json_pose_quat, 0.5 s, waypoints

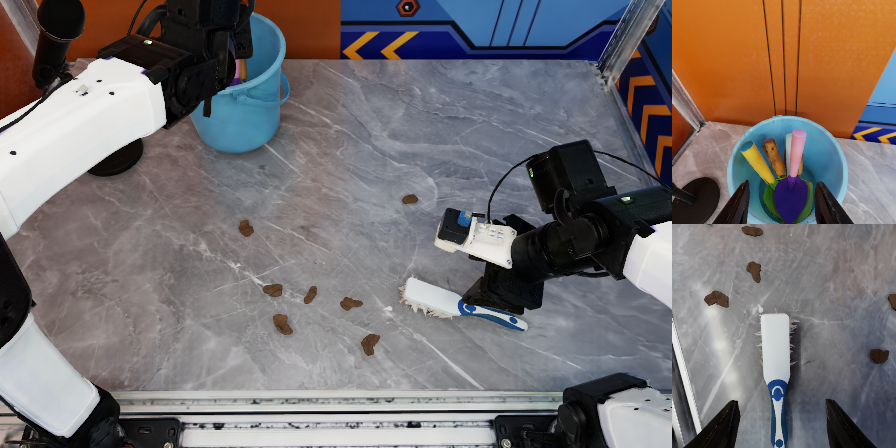R 194 -187 114, 20 44 -87, 95 -30 7, 59. L 483 168 309, 93 19 -33, 18 -98 -5, 45. Camera -116 4 720, 55 -1 -84, -1 -100 0
{"right": {"position": [0.194, -0.187, 0.114], "rotation": [0.122, -0.775, -0.580, -0.219], "gripper": 0.059}, "left": {"position": [0.483, 0.168, 0.309], "rotation": [0.071, -0.813, -0.061, -0.574], "gripper": 0.045}}

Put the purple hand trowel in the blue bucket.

{"right": {"position": [0.166, -0.192, 0.140], "rotation": [0.131, -0.782, -0.575, -0.201], "gripper": 0.060}, "left": {"position": [0.385, 0.142, 0.279], "rotation": [-0.061, -0.911, 0.173, -0.370], "gripper": 0.060}}
